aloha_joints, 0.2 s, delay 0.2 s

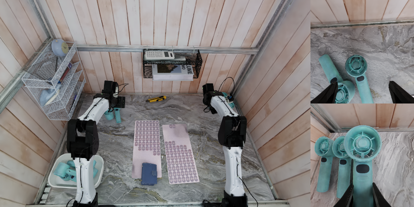R joints 1 145 128 -51 41 77, 562 -407 72, 27 -65 -71, -96 -17 -22, 31. L joints -5 126 106 -33 -2 -1, 573 258 115, 60 -2 -80, -6 -100 -2, 80. Camera -93 48 896, 64 -3 -76, -2 -100 3
[-0.091, 2.206, 1.855, -0.573, -0.032, -0.024, 0.85, 0.026, 2.529, 2.226, -0.896, 0.712, 1.349, 0.33]

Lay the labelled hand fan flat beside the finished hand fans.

[-0.075, 2.289, 1.889, -0.572, -0.044, -0.010, 0.85, 0.021, 2.575, 2.223, -0.961, 0.777, 1.364, 0.00]
